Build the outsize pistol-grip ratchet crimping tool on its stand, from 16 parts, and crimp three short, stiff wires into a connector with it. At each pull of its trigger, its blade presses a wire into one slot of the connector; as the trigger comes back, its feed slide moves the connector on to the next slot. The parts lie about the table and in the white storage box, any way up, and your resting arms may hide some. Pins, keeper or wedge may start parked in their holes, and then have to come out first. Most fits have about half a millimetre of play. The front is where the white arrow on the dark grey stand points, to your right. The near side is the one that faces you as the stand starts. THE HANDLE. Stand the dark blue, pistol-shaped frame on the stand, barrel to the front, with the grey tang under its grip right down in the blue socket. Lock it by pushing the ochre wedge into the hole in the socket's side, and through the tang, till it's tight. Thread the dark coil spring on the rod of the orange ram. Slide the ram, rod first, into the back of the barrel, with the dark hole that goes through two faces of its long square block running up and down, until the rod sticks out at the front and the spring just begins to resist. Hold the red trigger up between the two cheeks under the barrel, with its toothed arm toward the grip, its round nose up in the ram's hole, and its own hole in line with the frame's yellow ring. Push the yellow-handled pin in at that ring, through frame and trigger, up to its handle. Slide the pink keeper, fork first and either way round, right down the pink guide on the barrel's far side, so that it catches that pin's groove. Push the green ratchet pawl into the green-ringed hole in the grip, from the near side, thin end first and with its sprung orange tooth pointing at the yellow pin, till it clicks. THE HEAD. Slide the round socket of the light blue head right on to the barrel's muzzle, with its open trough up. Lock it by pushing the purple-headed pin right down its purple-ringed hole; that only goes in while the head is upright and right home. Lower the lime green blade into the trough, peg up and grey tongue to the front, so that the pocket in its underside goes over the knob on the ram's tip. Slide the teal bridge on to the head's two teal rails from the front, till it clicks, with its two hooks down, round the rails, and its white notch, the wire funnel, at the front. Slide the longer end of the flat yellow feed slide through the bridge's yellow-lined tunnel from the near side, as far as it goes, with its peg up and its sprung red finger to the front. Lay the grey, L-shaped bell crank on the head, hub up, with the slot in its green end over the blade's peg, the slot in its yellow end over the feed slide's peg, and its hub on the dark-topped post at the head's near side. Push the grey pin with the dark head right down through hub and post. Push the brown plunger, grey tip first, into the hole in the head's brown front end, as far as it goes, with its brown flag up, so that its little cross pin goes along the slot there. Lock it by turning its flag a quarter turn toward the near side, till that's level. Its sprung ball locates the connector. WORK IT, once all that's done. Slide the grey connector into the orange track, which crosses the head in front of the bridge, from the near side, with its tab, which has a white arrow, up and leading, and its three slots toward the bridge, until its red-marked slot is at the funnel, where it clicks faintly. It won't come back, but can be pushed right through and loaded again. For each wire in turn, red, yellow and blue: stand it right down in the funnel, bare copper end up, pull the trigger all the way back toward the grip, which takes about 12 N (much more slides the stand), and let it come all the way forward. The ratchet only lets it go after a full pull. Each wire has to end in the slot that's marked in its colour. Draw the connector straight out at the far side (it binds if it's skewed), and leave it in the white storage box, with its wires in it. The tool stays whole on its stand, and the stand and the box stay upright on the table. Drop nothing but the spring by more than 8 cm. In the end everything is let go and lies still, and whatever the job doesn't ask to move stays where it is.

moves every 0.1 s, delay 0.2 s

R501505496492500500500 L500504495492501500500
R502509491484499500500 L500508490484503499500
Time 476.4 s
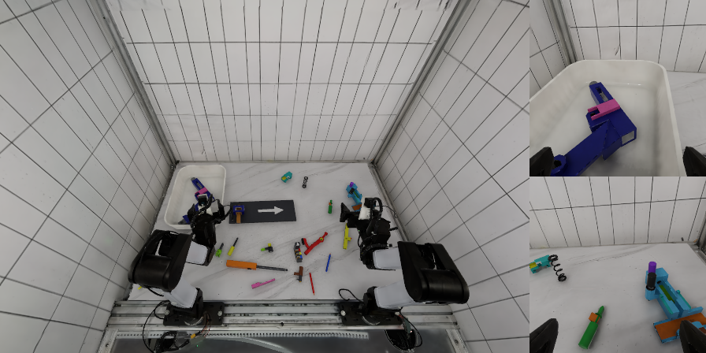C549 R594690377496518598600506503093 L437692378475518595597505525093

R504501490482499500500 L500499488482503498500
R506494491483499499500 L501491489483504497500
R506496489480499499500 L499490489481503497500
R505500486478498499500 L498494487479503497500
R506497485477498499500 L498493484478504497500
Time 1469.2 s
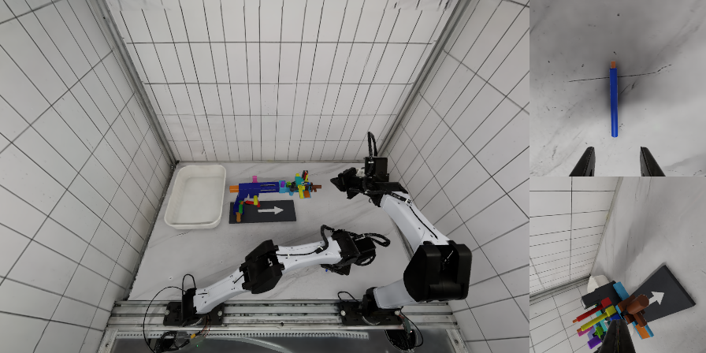C549 R568666389450559564533581451000 L563712322508598517593499462030

L499502500
L498502500
L499502500
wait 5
L502507502
L503514503
L503519504500499499500
L504521503
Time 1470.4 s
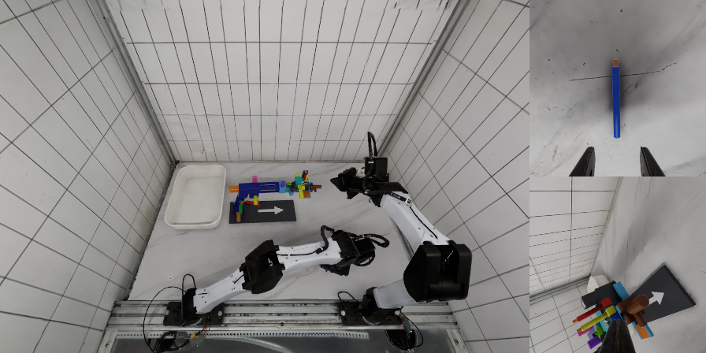C549 R568666389450559564533581451000 L563713321507598516593500462030

L504514503
L504510503
L502508503
L500509503
L500508503500500499500
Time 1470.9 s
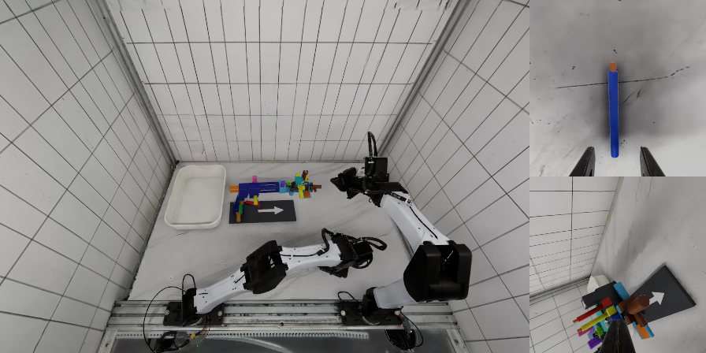C549 R568666389450559564533581451000 L563720321506599516593501462030

L501506503
L502504504
L501503504
L501502503
L501502503
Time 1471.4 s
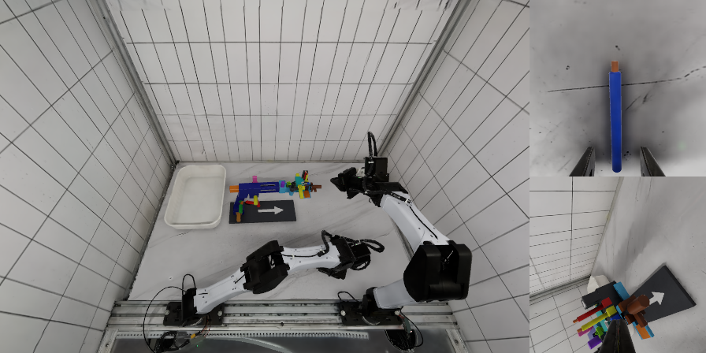C549 R568666389450559564533581451000 L562722321505599516592501462030

L501502504
L501502504
L501502503
L501502503
L501502503
L501502503
L501503504
L501502503
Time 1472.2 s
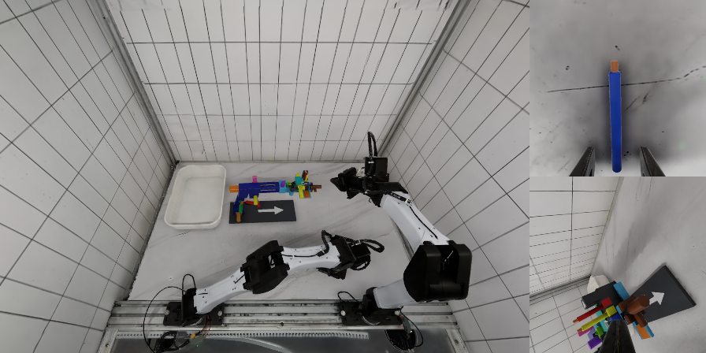C549 R568666389450559564533581451000 L562722321506599516592501462030

L501502503
L501502503
L501502503
L501502503
L501502503
L501502503
L501502503
L501502503
L501502503500499500470
L501502503500499500470
L500502503500499500489
L500502502500499500495
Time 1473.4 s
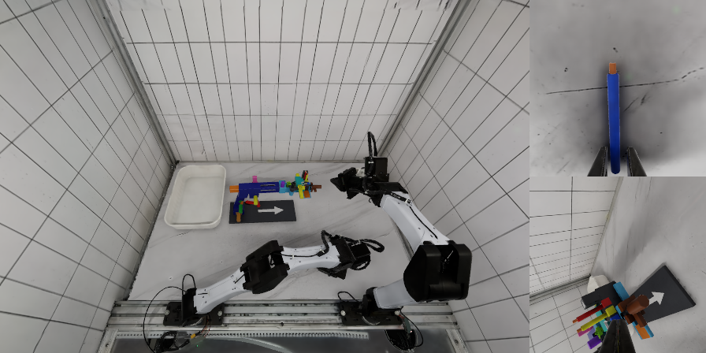C549 R568666389450559564533581451000 L563722322506598516592501462006

L500502502500499500495
L500502502500499500495
L500487502
L500472502
L499472501
L498475498
L495485495
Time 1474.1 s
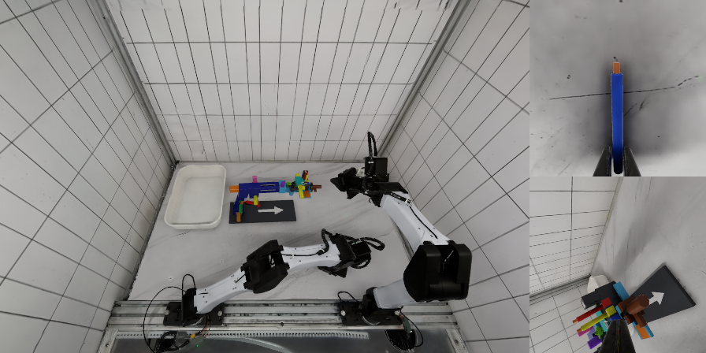C549 R568666389450559564533581451000 L564719323508598517593499463006

L496486495
L498486496
L499486496
L500487497
L501488497
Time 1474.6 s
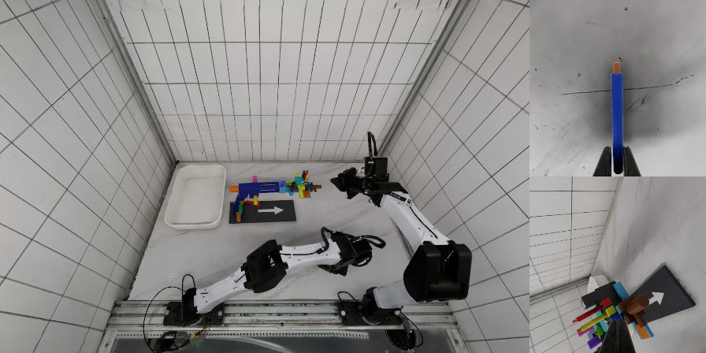C549 R568666389450559564533581451000 L563719323505599516593501463006

L502488497
L503489498
L503490499
L503491500
L502493499
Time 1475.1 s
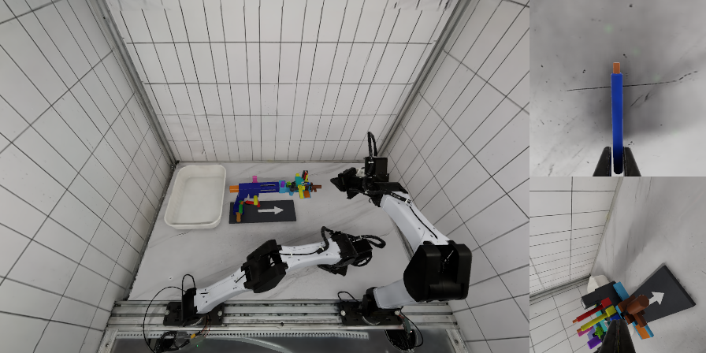C549 R568666389450559564533581451000 L562717323505599516593502463006

L501495499
L501498499
hold
L500503499
L500503499
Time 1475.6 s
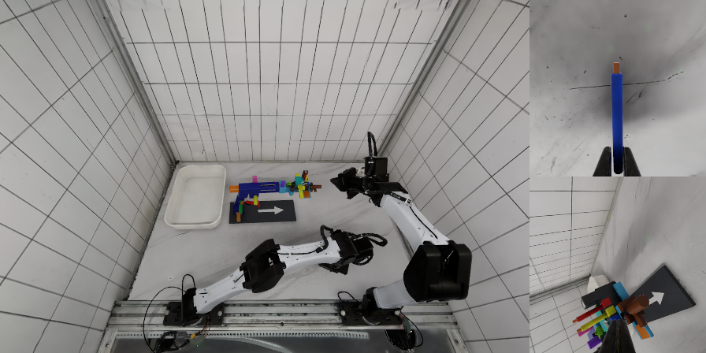C549 R568666389450559564533581451000 L563715323507598517593500463006

L500503499
L499503500
L499503500
L499503500
L499503500
L499503500
L494490506504504497495
L490477513508508493495
L491471515509509492495
L495458520512510488495
L493457524513510488495
L482462525512510491495
